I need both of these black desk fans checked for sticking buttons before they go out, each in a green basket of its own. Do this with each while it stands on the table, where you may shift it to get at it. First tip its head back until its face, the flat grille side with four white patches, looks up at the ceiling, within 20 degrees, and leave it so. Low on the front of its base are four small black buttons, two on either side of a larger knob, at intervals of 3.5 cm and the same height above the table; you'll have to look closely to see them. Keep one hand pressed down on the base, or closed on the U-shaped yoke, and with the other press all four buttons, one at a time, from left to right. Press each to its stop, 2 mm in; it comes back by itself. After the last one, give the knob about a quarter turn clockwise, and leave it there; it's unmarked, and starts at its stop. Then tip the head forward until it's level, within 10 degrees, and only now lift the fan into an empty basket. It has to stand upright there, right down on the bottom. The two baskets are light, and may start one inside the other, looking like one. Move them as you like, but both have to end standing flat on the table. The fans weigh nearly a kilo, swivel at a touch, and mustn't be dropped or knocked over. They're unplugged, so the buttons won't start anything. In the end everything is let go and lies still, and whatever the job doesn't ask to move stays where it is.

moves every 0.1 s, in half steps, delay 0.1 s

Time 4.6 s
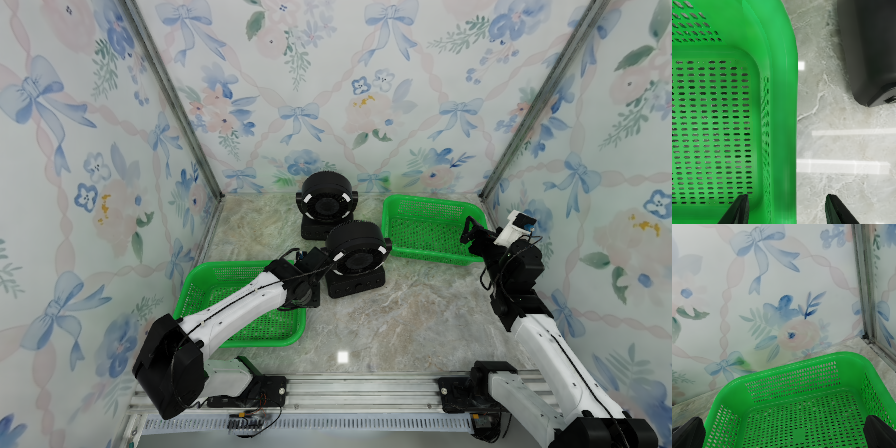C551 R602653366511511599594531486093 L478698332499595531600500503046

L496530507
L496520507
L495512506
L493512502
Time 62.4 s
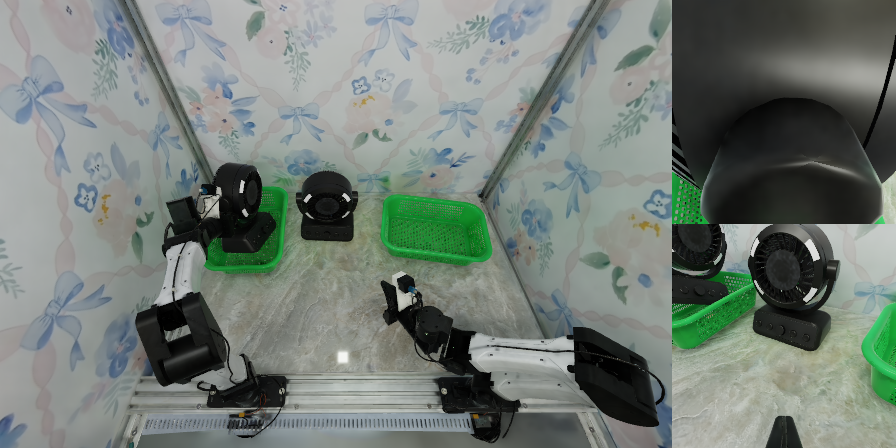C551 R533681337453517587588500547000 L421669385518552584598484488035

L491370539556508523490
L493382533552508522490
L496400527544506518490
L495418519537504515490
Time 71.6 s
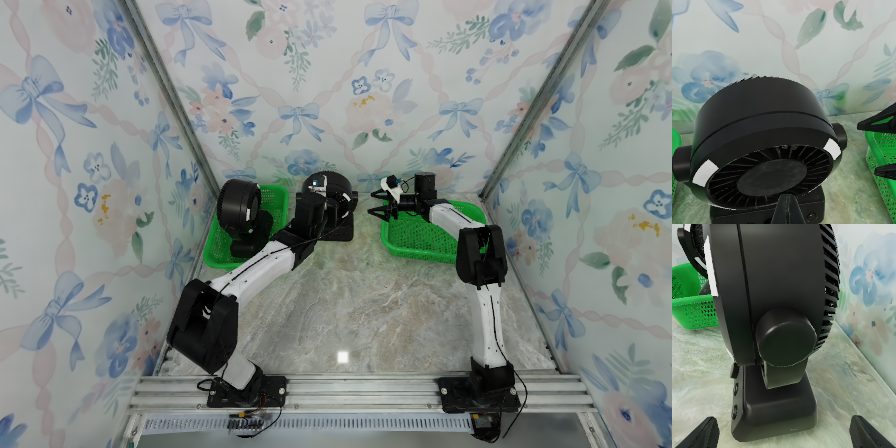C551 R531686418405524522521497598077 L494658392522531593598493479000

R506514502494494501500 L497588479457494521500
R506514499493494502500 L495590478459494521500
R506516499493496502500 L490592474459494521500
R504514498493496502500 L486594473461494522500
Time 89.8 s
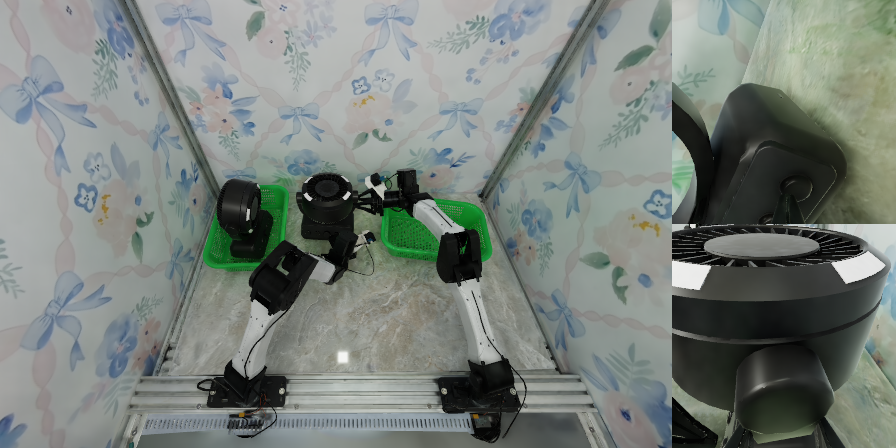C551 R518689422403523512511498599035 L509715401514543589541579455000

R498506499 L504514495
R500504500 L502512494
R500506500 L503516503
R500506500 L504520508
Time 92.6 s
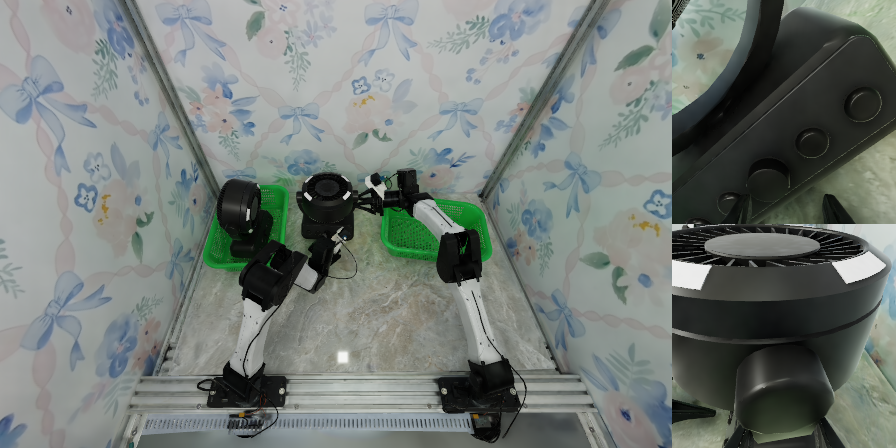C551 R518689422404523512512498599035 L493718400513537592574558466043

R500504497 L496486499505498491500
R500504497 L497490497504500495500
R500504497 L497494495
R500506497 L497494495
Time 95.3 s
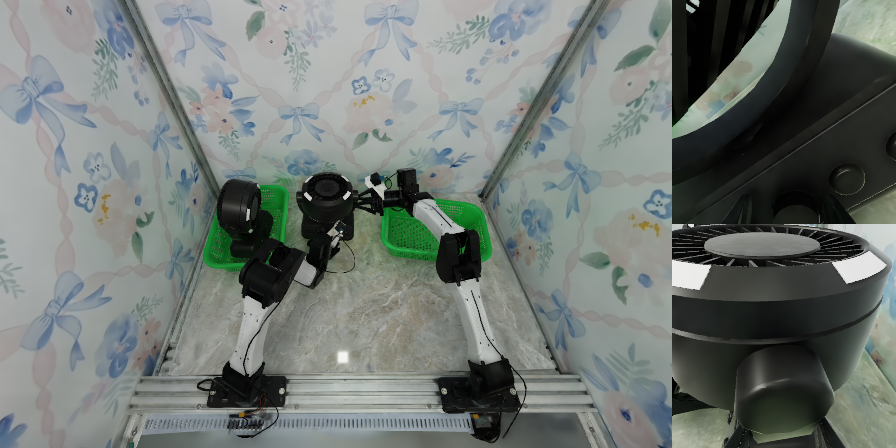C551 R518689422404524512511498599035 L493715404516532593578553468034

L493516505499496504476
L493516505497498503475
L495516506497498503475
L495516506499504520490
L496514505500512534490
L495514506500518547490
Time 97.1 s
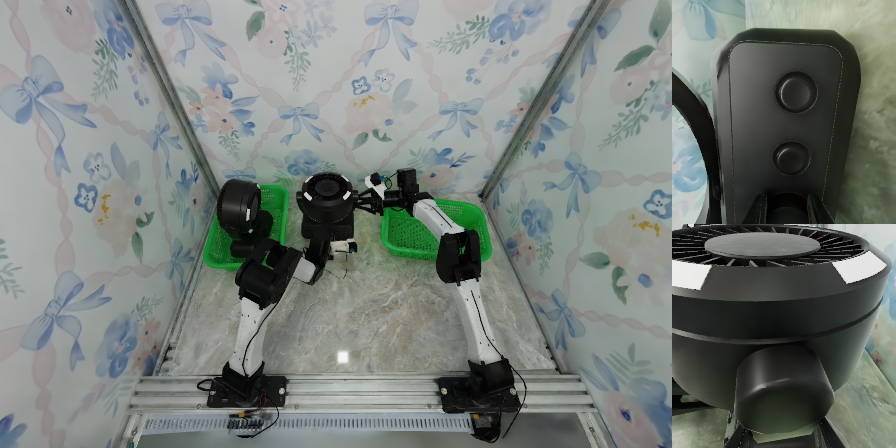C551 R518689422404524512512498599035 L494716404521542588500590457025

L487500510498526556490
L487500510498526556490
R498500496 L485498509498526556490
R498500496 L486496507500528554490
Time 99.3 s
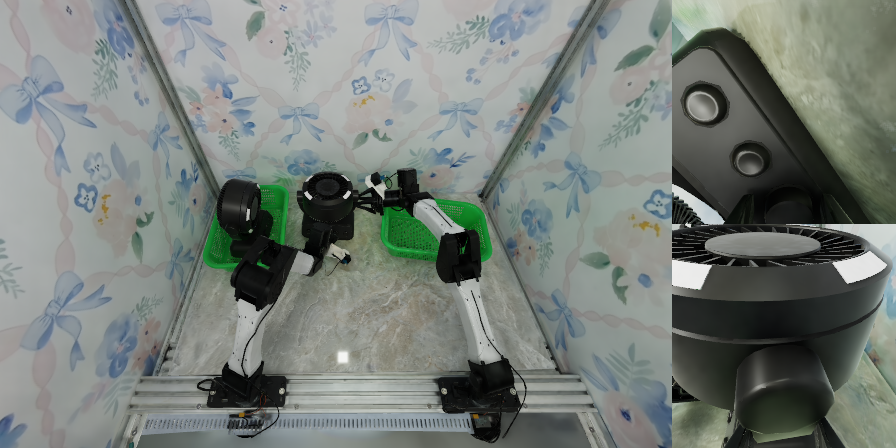C551 R519689423404524513512498599035 L491716406519552583443575466040

R498500496 L504474439
R498500496 L503458427499500494500
R498500496 L508444418498494480500
R498500496 L514436413498490467500
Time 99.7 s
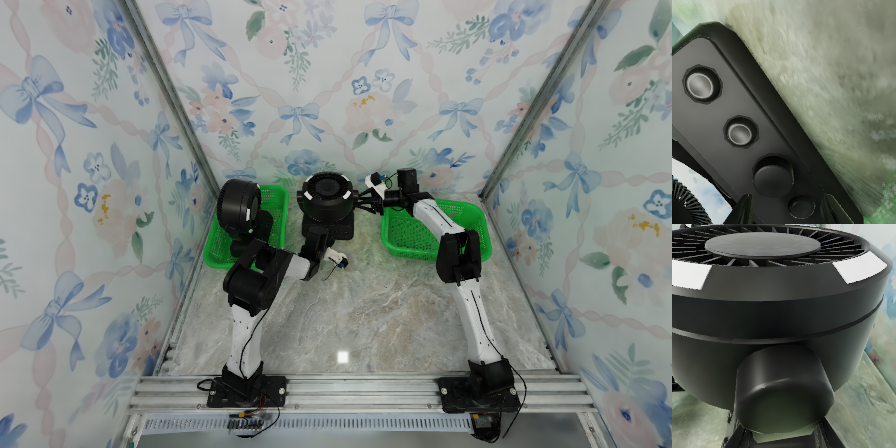C551 R519689422404524512512498599035 L489714399518553583443574464041

R498500496 L517424420497484456500
R498500496 L516420427497480451500
R498500496 L514416439496478448500
R498500496 L510418441494478448500
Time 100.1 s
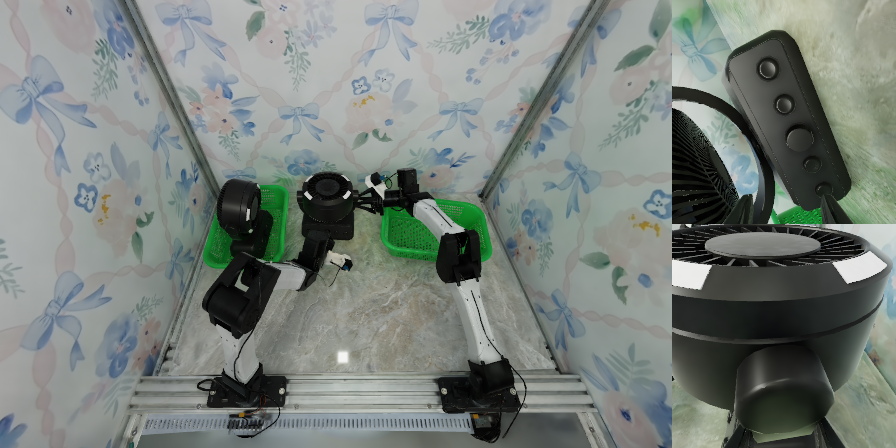C551 R519689422404524512512498599035 L491703389522549584461583461041

R498500496 L508418450494478448460
R498500496 L506418455492478447460
R498500496 L506418464491478448481
R498500496 L507416472491478448500
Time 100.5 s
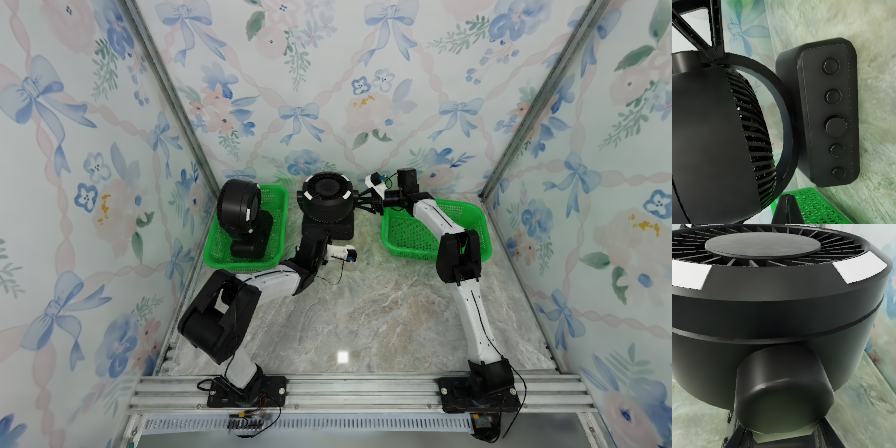C551 R519689422404524512512498599035 L492689383524544587487590458000

R498500496 L510408485492478447500
R498500496 L511400493496478445500
R498500496 L508402499496478445500
R498500496 L507406504495478447500
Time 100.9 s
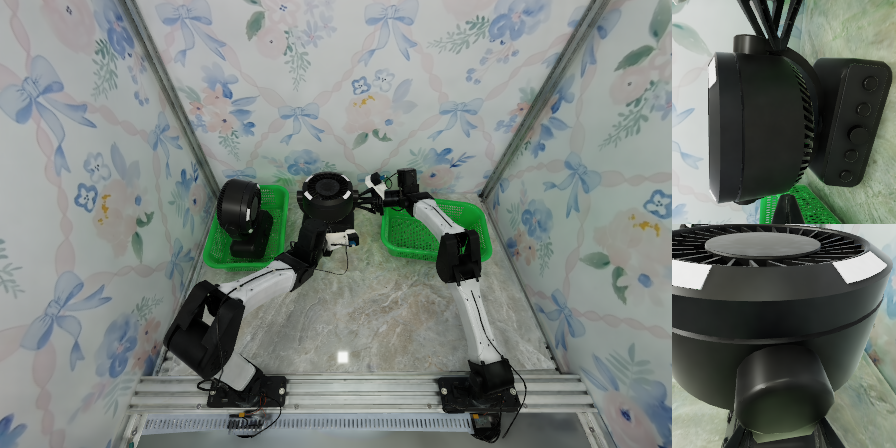C551 R519689422404524512512498599035 L492676383524540588514589456000

R498500496 L505414512495478447500
R498500496 L503418518496478445500
R498500496 L500432528495476447500
R498500496 L501446537495476447500
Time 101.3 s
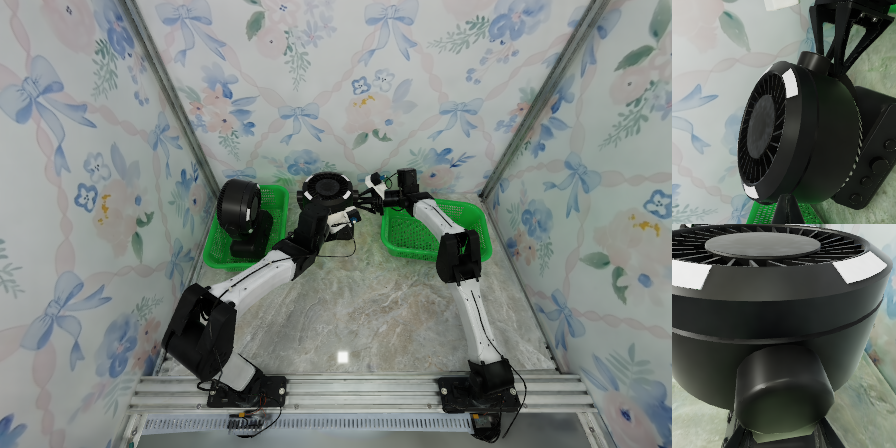C551 R519689422404524512512498599035 L494662387524534591540582459000

R498500496 L495468550492476450500
R498500496 L491486555493476452500
R498500496 L494496536492482465500
R498500496 L497506529496488473500
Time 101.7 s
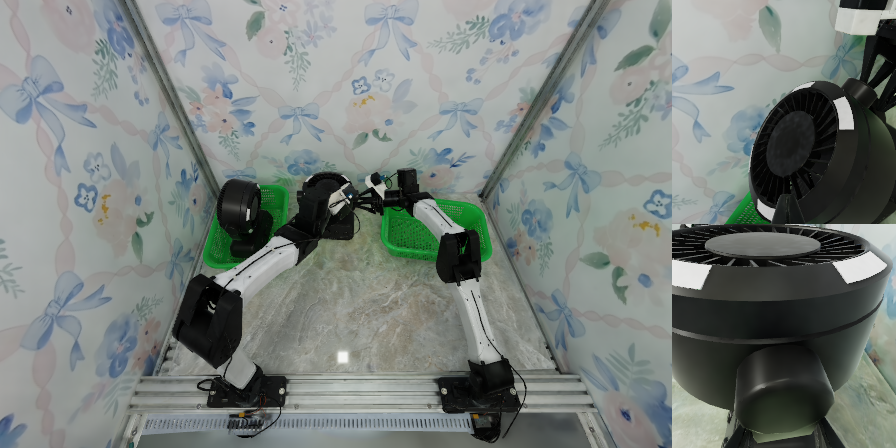C551 R519689422404524512512498599035 L494657396520531593562569463000

R498500496 L499512523498492480500
R498500496 L498512527500494482500
R498500496 L502504523501496486500
R498500496 L506496518505498488500
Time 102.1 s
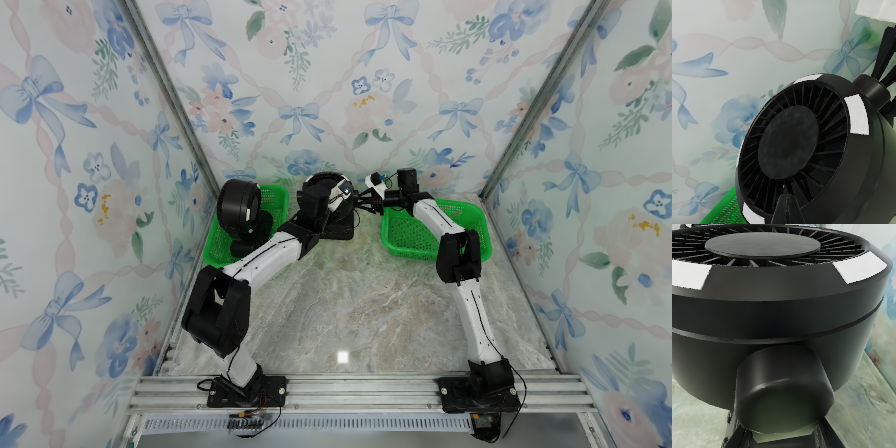C551 R519689422404524512512498599035 L493662400517534593569563464000

R498500496 L510488513506500489500
R498500496 L510490513508500491500
R498500496 L508496512506500492500
R498500496 L508498512506502492500
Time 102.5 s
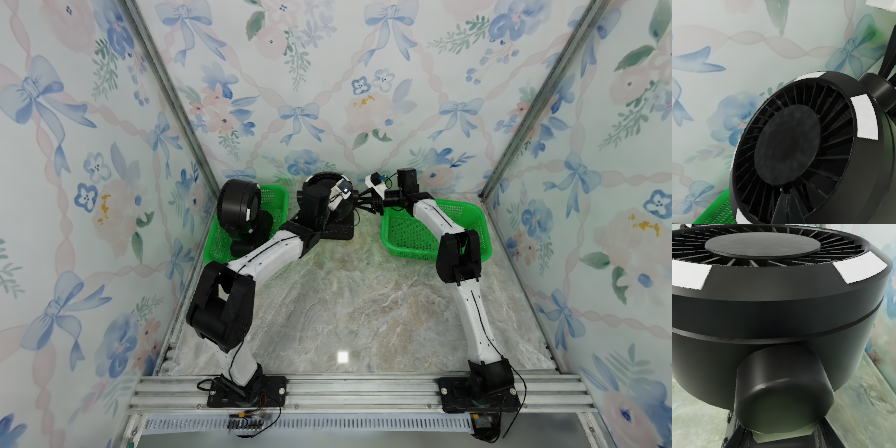C551 R519689422404524512512498599035 L493663402517533593570562465000

R498500496 L508498512506502492500
R498500496 L506496508506502492500
R498500496 L507494504505502494500
R498500496 L510492500505502494500
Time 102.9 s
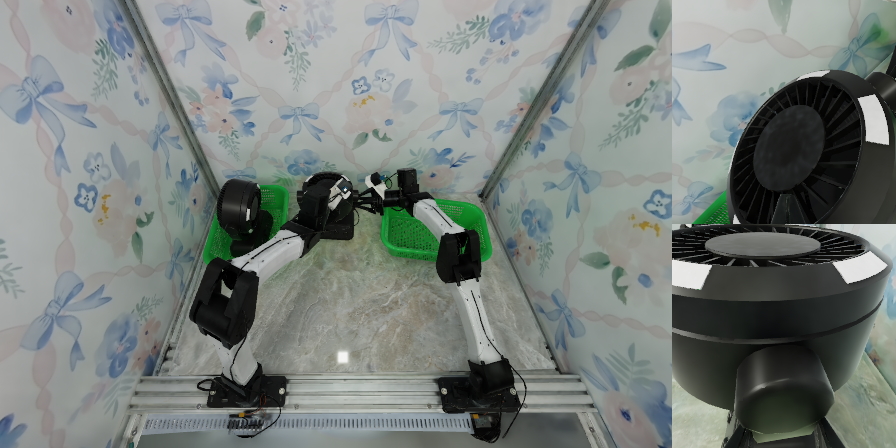C551 R519689422404524512512498599035 L492665404516532593571562466000

R498500496 L510492498502504494500
R498500496 L510494498502504494500
R498500496 L510496498502504494500
R498500496 L508496499
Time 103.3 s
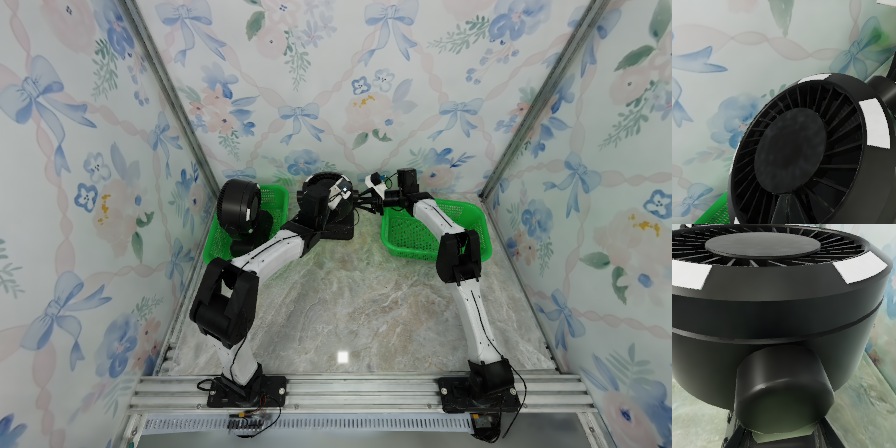C551 R519689422404524512512498599035 L492664404517531593572561467000

R498500496 L507498498
R498500496 L504500498
R498500496 L503504497
R498500496 L501506496
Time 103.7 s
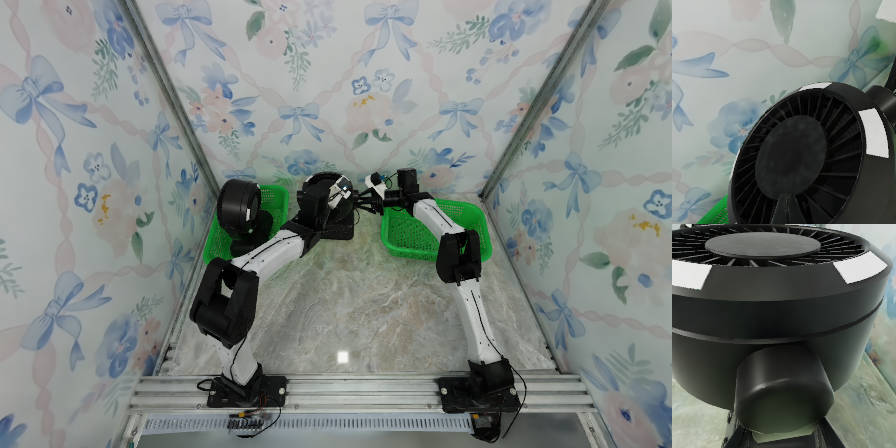C551 R519689422404524512512498599035 L493663405518530594573560467000

R498500496 L500506497
R498500496 L500504497
R498500496
R498500496
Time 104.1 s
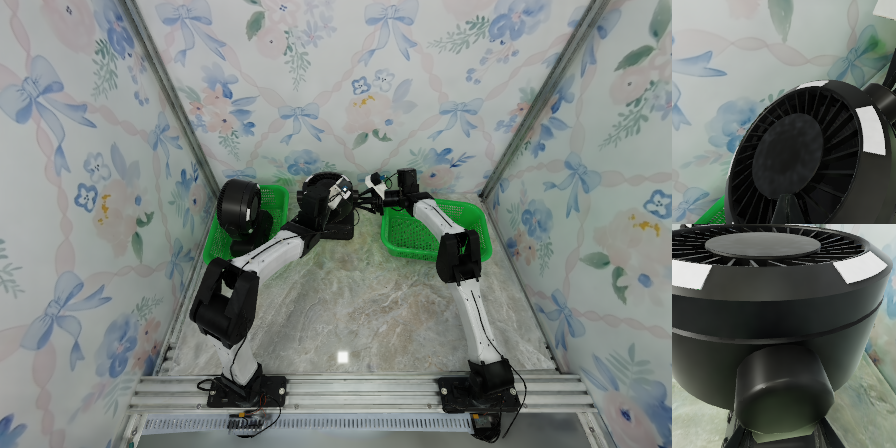C551 R519689422404524512512498599035 L493664404518530594573560466000

R498500496 L503514500
R498500496 L506530502
R498500496 L504542498497500503500
R498500496 L503548497495500503500
R498500496 L499550492493498505500
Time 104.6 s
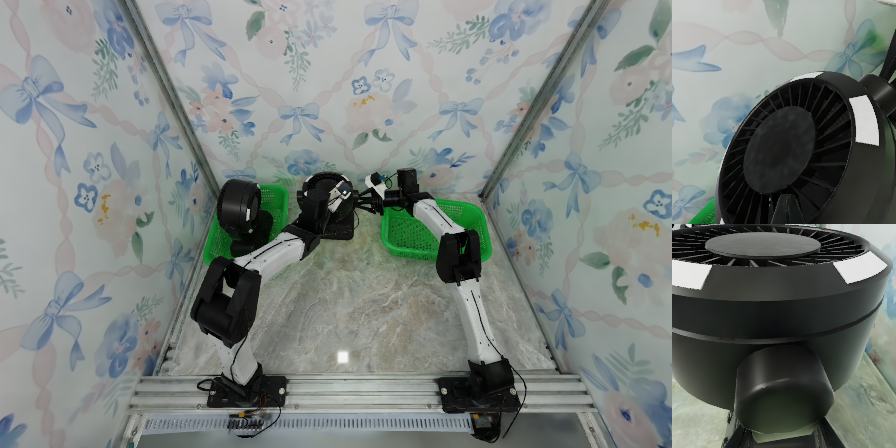C551 R519689422404524512512498599035 L493667404518531593572560466000

R498500496 L499556486491498505500
R498500496 L499572479488498508500
R498500496 L498584475485500509500
R498500496 L498592477492498506500
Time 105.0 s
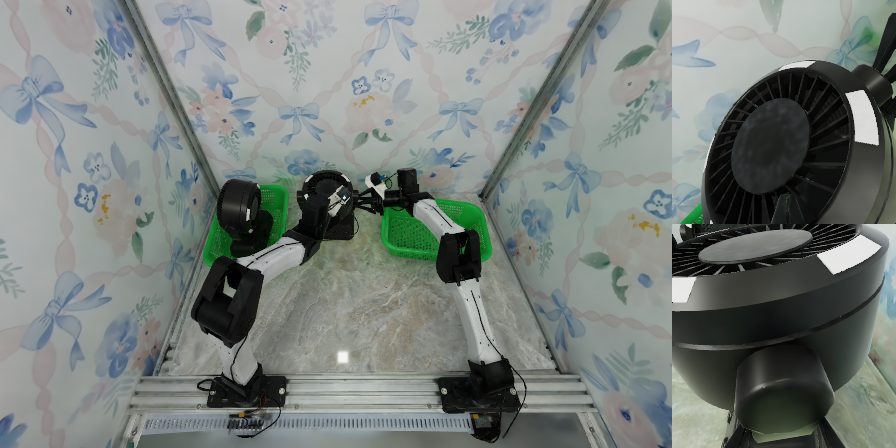C551 R519689422404524512512498599035 L493671402519530593573560466000

R498500496 L497594482497496503500
R498500496 L498592499507496501500
R498500496 L499586514517496498500
R498500496 L499572530524496496500
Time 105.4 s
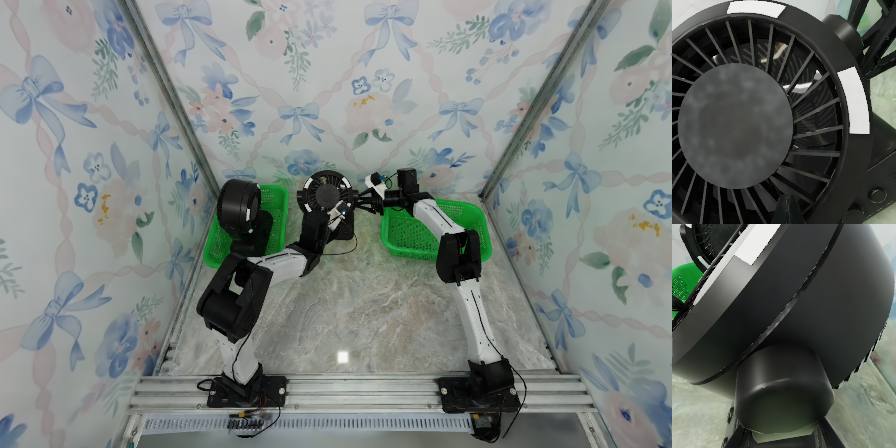C551 R519689422404524512512498599035 L493685400519530593572560466000

R498500496 L498556540527496496500
R498500496 L497528544527496496500
R498500496 L497506544524498496500
R498500496 L494486545521498497500
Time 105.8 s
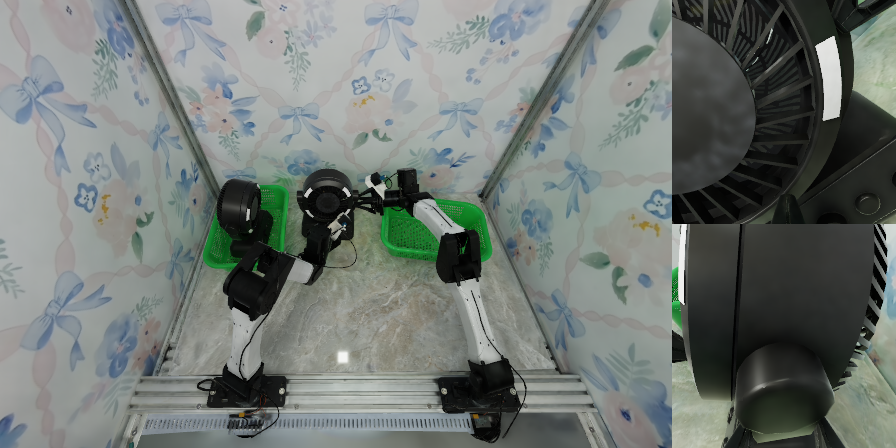C551 R519689422404524512512498599035 L494699404519523595573561470000

R498500496 L495478547518498497500
R498500496 L494470539515496497500
R498500496 L494464529515496497500
R498500496 L494460523514496496500
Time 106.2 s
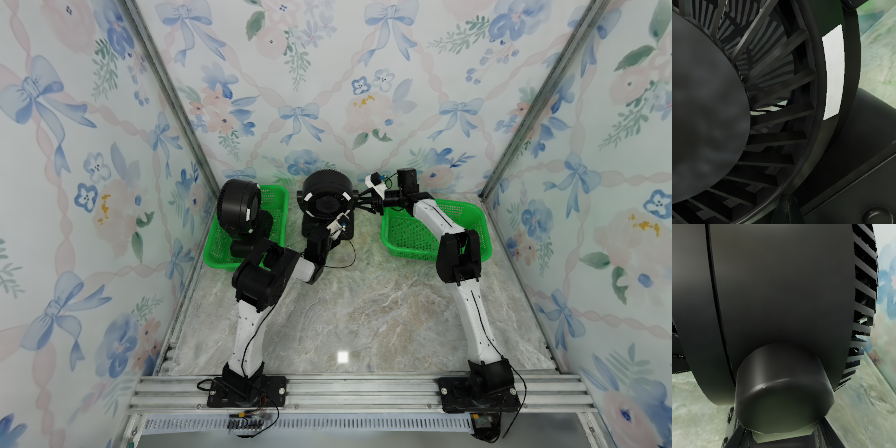C551 R519689422404524512512498599035 L494702407519521596573562471000

R498500496 L495460522515496497500
R498500496 L495460522515496497500
R498500496 L495460522514496496500
R498500496500498500540 L490454497514498496500
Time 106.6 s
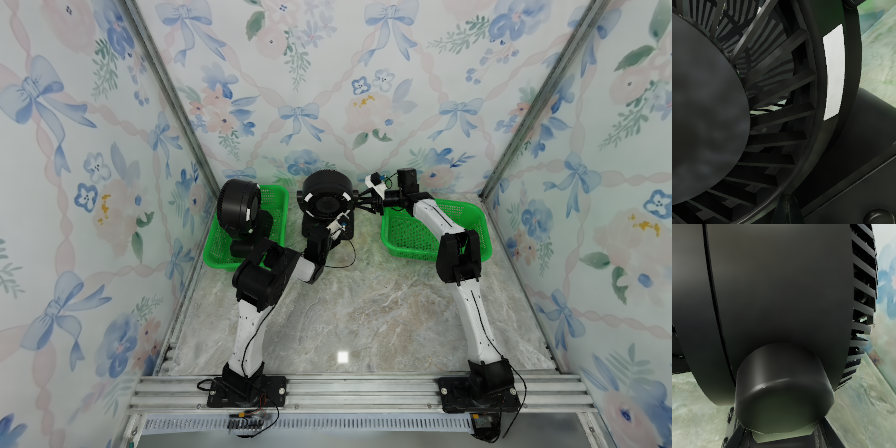C551 R519689422404524512512498599035 L494702408519521596573562472000

R498500496500498500540 L486450470514500493500
R498498496500498500535 L474440463510508485500
R497462503506500505505 L467436462502516478500
R508426506515502507500 L465448471495524475500
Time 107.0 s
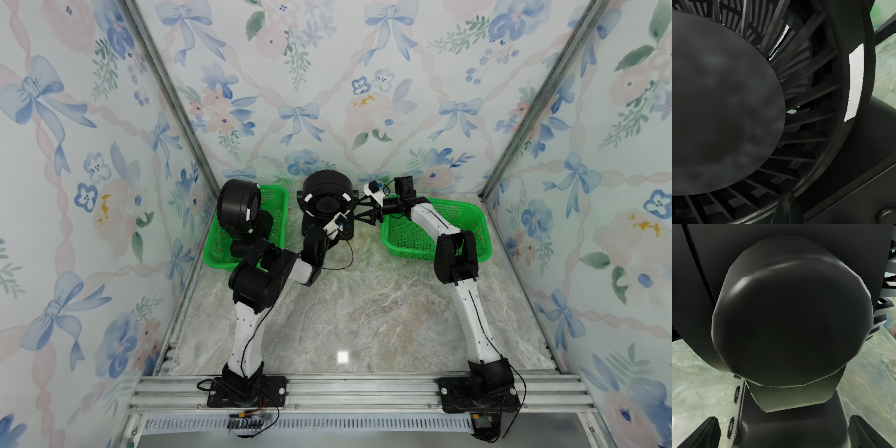C551 R519699420404528509511505599076 L491696406520515597575561475000

R519420508518504507500 L472470471486532473500
R536422504515506507500 L480492468480538473500
R549418504516510506500 L485504467476540472500
R560416506516512506500 L490508468474540476500
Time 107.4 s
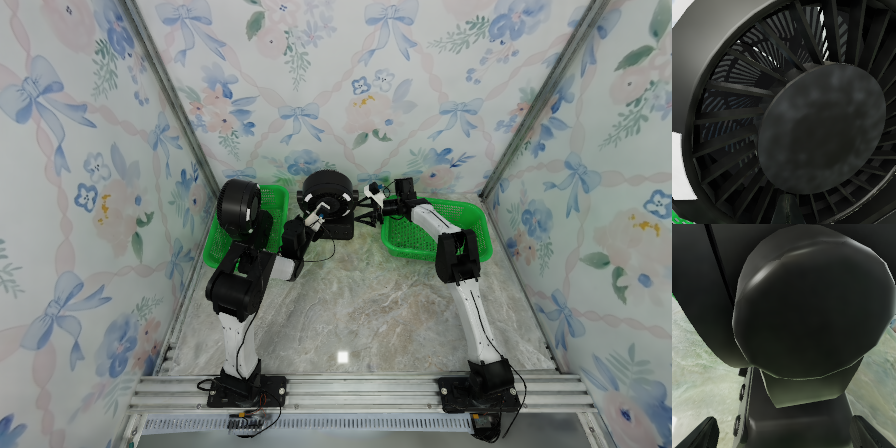C551 R519699419404527509511506599077 L482685406531508595581551469000

R571416512516514506500 L494508469472540474500
R566422508516518503500 L503512484472534480500
R555428499514520499500 L508512499476530485500
R530436489512524495500 L507514514479522491500
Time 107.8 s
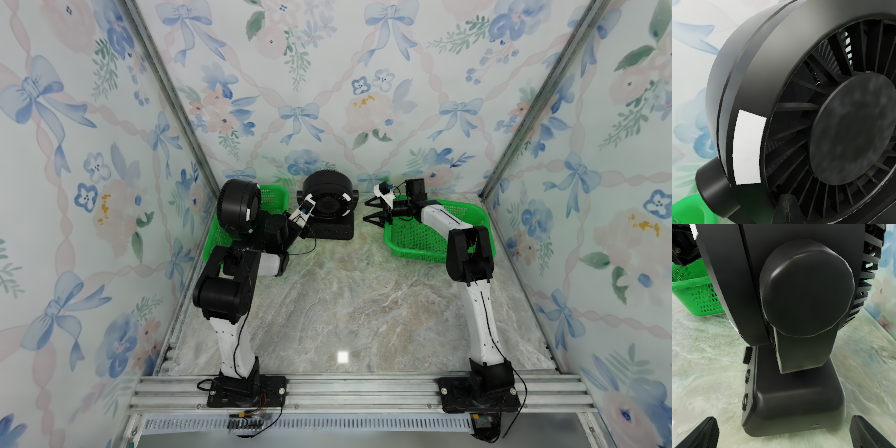C551 R528696417405527514516505599077 L477682406544508589581540456000

R513442487510528490500 L499520523482516493500
R502448488510532488500 L494536529481510498500
R492448491510534488500 L492548535480508499500
R482446488510536488500 L495550537479506501500
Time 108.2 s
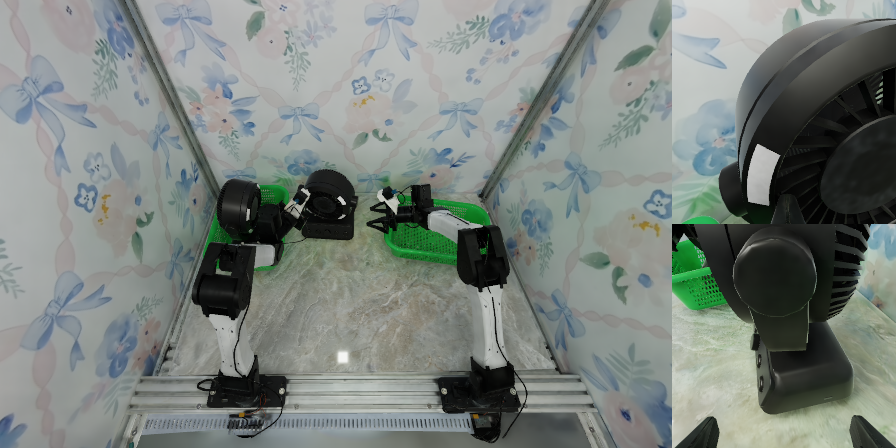C551 R531697410408534522526507596077 L475677412550505587579538452000

R480446486510536488500 L499550538479506501500
R482446488512538489500 L505550535477506499500
R484444492513540490500 L509552533479504501500
R484442494513540490500 L511552527479504501500
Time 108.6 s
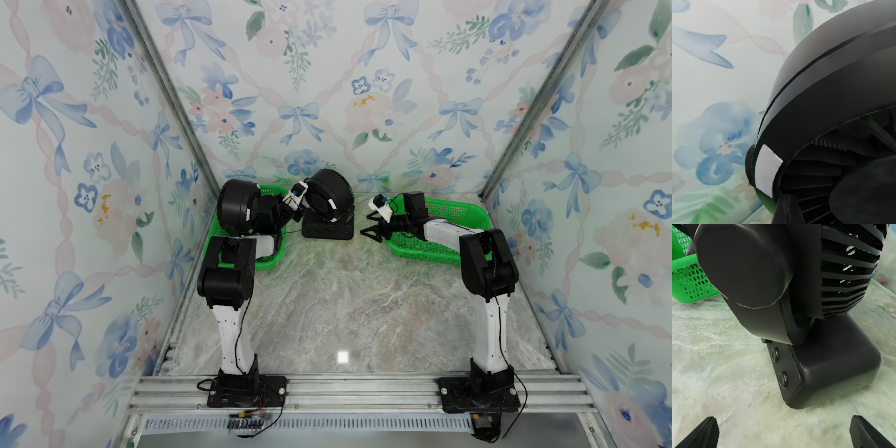C551 R526699402415543530537508593077 L474677420550505586579538452000

R483440496514542493500 L514554524479504501500
R483440502514542493500 L515554520477504499500
R483442502515542494500 L518554520477504499500
R483444512515542497500 L516556508477504499500
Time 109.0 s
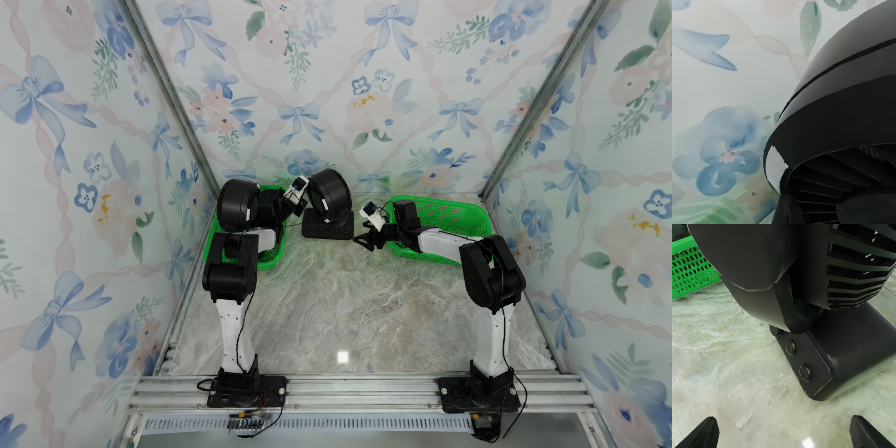C551 R521700395424551540549505587077 L474677426550505586579538452000

R483446514515544497500 L516558500477504499500
R484446523516544500500 L503554471477504499500
R486446527514544501500 L491550451477502499500
R489444532516542506500 L486536426477498499500
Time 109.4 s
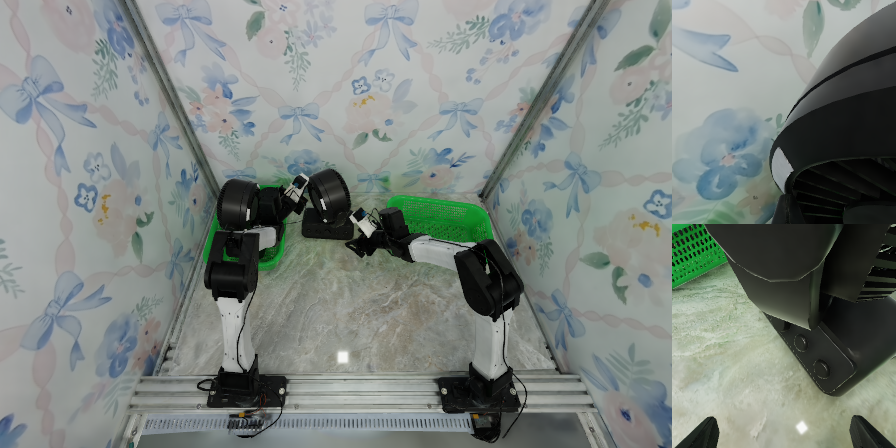C551 R516703392434557549561502580077 L474678427551506586579537451000

R492446538516538508500 L482498412483494499500
R497446539516534508500 L487464422491492498500
R498450540515530510500 L487452427494488498500
R497454542514528511500 L488472433488486498500
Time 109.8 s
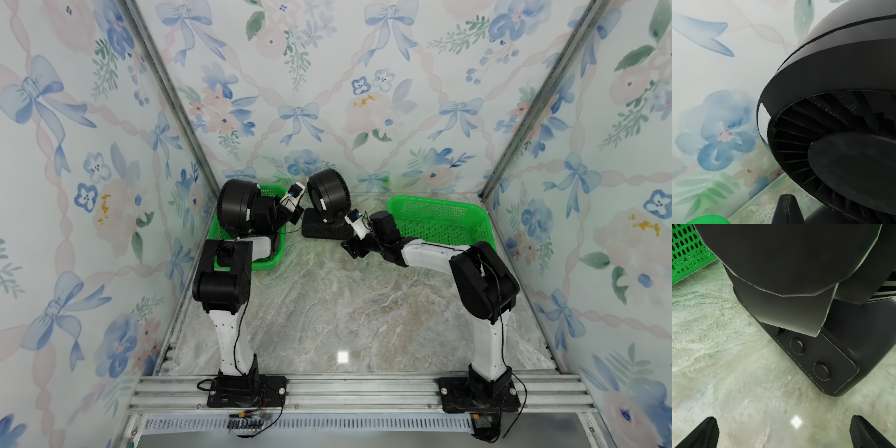C551 R513703392443559557570499572077 L471676416549508587580536452000

R494456542515524513500 L491494436483486499500
R493458540515522513500 L493508445481486498500
R491458539515520513500 L494518454480488499500
R491454539515518513500 L500528459478492498500
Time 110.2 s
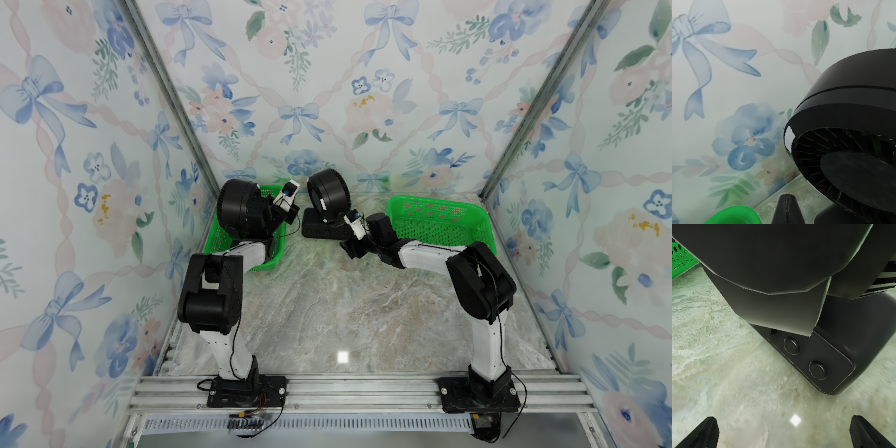C551 R513705392447559560574499567077 L467666409542505591583537459000

R491452539515516513500 L505532463477494499500
R494450539515516513500 L506532464478496498500
R492450538515514513500 L508532465480496499500
R492452535515514513500 L508532465480496499500
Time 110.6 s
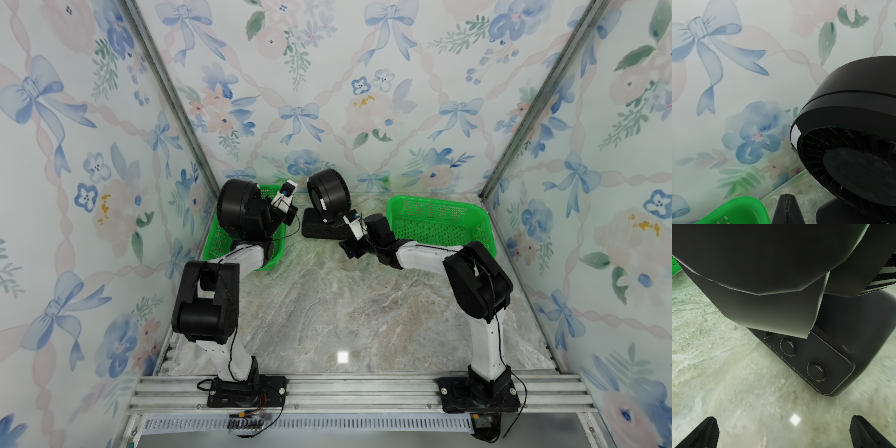C551 R513706393449559562576499565077 L466664406539505592585536462000

R491452536515514513500 L508534465480496499500
R492452535515514513500 L508532465480496499500
R492450535515512513500 L509536471480498499500
R493448533515512513500 L510538475480500499500
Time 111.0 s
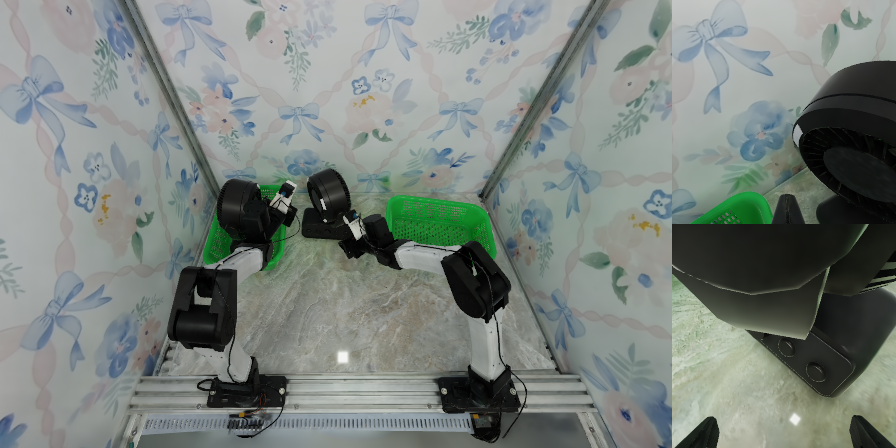C551 R512706394450560563577499563077 L466662404537505593586536464000

R493448533517510511500 L512544479480500499500
R493448533515510513500 L512546479480500499500
R492448532515510513500 L512544479482502500500
R493454528514508511500 L512544479482502500500
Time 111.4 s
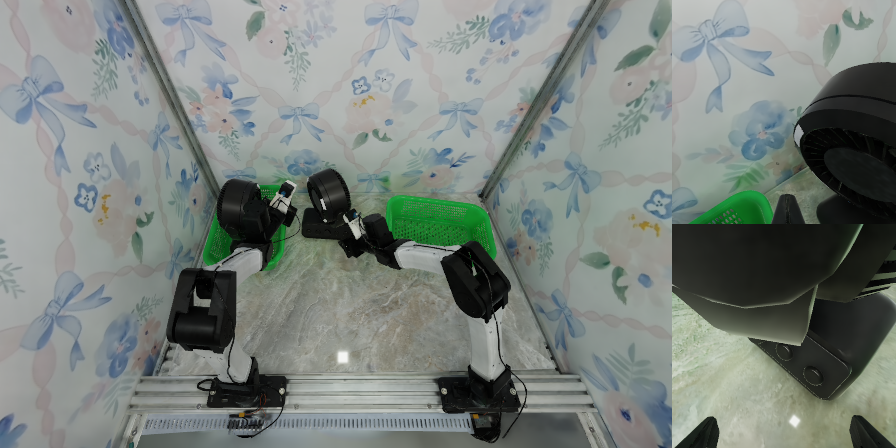C551 R512705395450558564578499562077 L466663403536506593586536464000

R498468519509506508500 L510536482484502500500
R500484510505504504500 L506524489487500500500
R500494503 L502512494493500499500
L500506497
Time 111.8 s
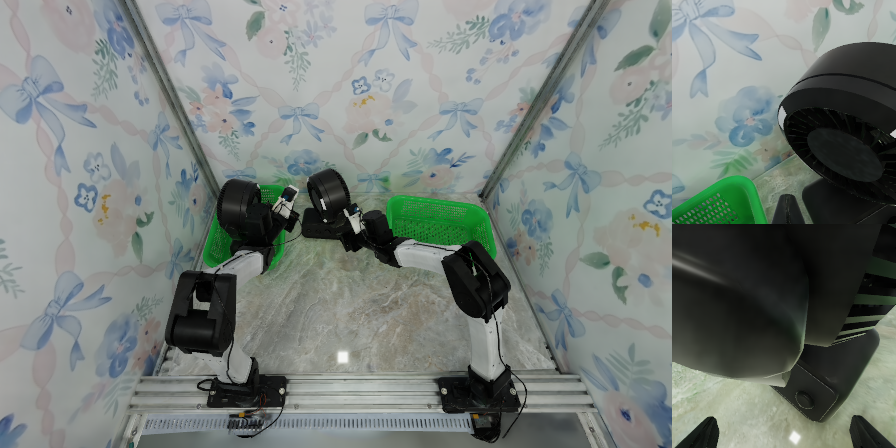C551 R511700398450553569581499559077 L467667401537512592586533461000

hold
hold
hold
hold
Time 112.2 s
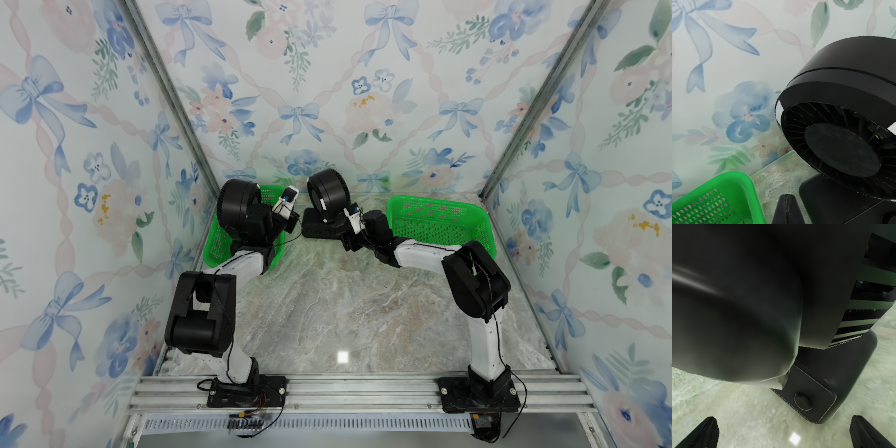C551 R512700398450552569581499559077 L467668400537514592586532461000

hold
L503504503498498493500
L509510505494496485500
L514522509488494474500
L520532511482492465500
L519544515479490457500
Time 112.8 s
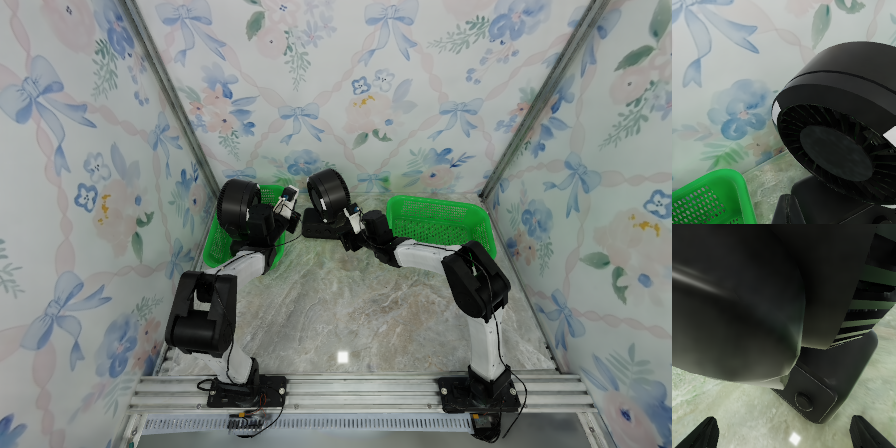C551 R511700398450552569581499559077 L469668400536514592589525461000

L519556518476488454500
L519560518473486451500
L523556516473486451500
L523552516474486450500
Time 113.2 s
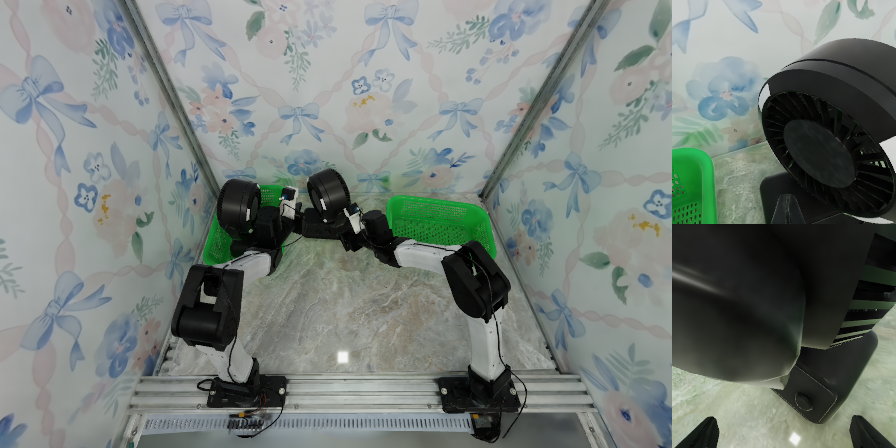C551 R511700398450552569581499559077 L473674401535517592593500465000

L523552519475486451500
L522552521477486450500
L522550523477486450500
L520544527478490451500
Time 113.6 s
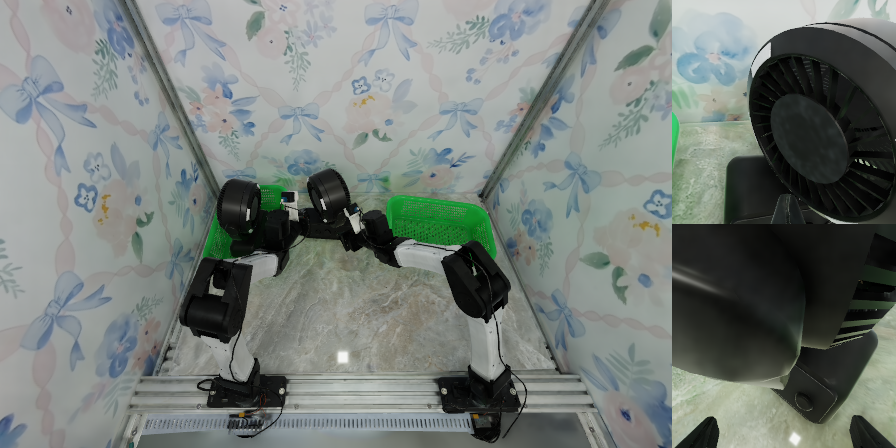C551 R511700398450552569581499559077 L477681402534522592592474472000

L517540530480492452500
L515536536483498455500
L515536536486502457500
L512538539486510460500
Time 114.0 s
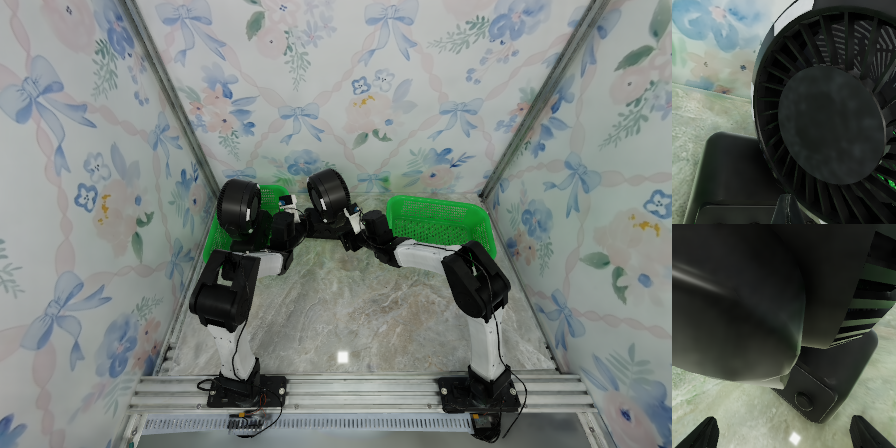C551 R511700398450553569581499559077 L479688404534525590585451481000

L511538537488516461500
L501532540491518467500
L499526536494518472500
L504514524498516480500
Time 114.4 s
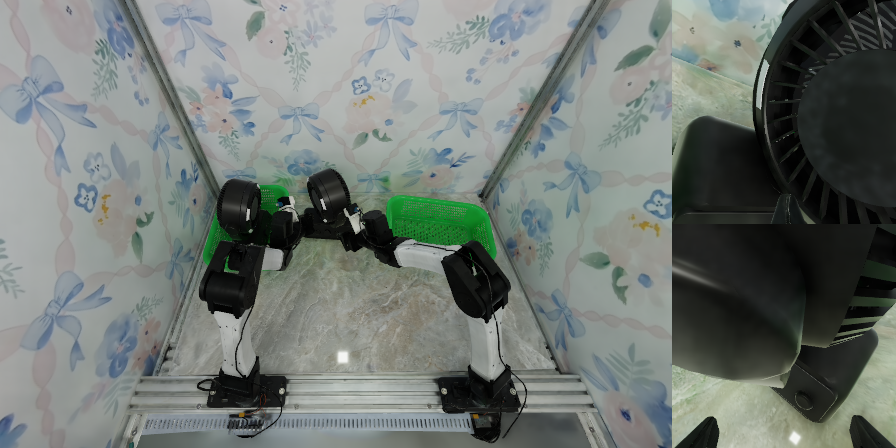C551 R512700398450553569581499559077 L480694409542526587575436483000

L509506515500512487500
L508502512504508493500
L505502512504506495500
L513502519504504498500
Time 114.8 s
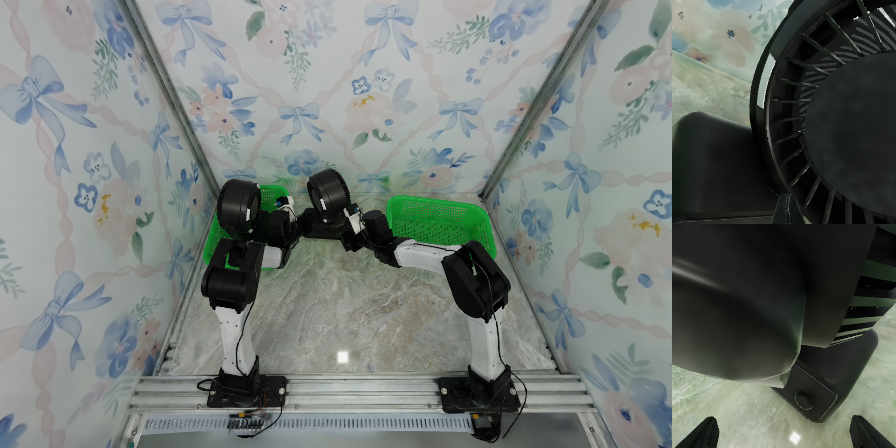C551 R512700398450553569581499559077 L480695409547524585569430481000

L524504525
L532502521504506498500
L537498512504508498500
L539510512503506500500
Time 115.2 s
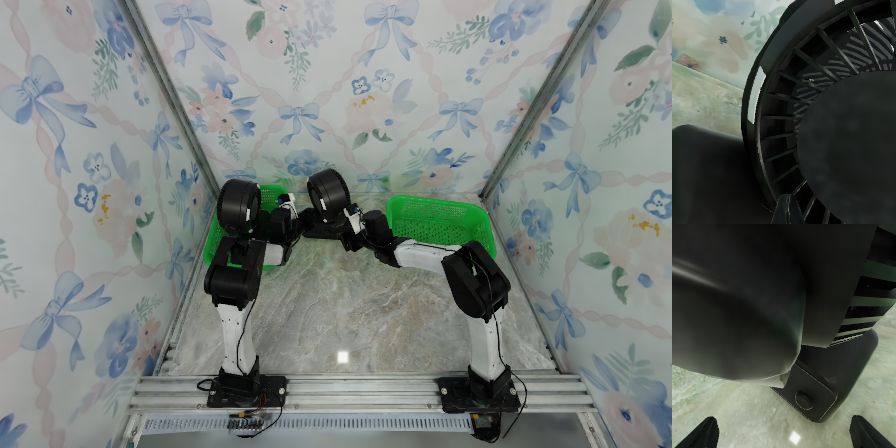C551 R512700398450553569581499559077 L482694412549522584568430479000

L537520518
L529518516
L521512512
L521506507
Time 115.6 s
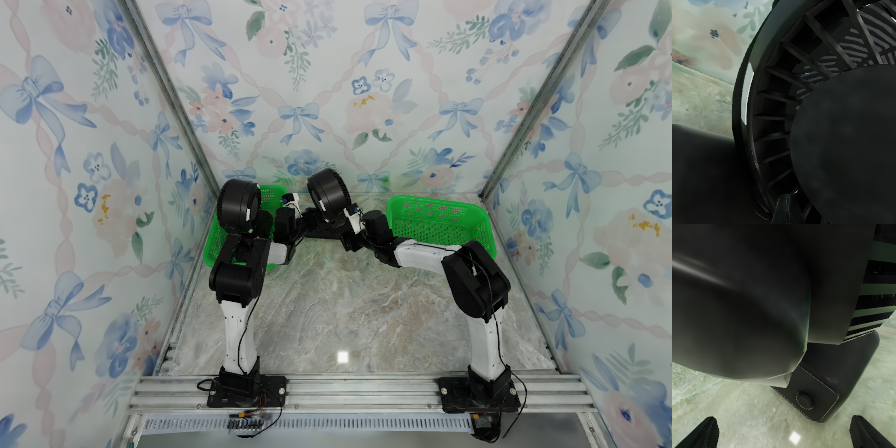C551 R512700398450553569581499559077 L485695414549522584568430478000

L519506505
L519506505
L519506505
R497498500502502501500 L509500486
R493498499502506501500 L498494465
